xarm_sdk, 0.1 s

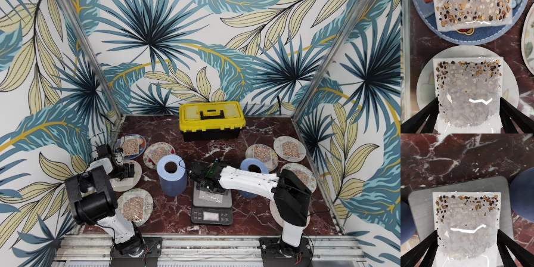R 237 -12 66, 32 -9 -94, -20 -98 2, 93. L 319 438 20, 32 3 -95, 10 -99 0, 92. Camera -97 54 880, 62 -1 -78, 0 -100 1
right.set_servo_cartesian([237.0, -12.2, 65.9, 178.6, -19.3, -10.8])
right.set_gripper_position(840)
left.set_servo_cartesian([319.5, 437.8, 20.3, 179.8, -19.0, 6.0])
left.set_gripper_position(836)

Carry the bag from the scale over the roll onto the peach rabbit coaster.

right.set_servo_cartesian([236.7, -13.1, 88.6, 178.6, -19.3, -10.8])
right.set_gripper_position(850)
left.set_servo_cartesian([322.1, 437.2, 44.0, 179.7, -18.7, 6.0])
left.set_gripper_position(850)
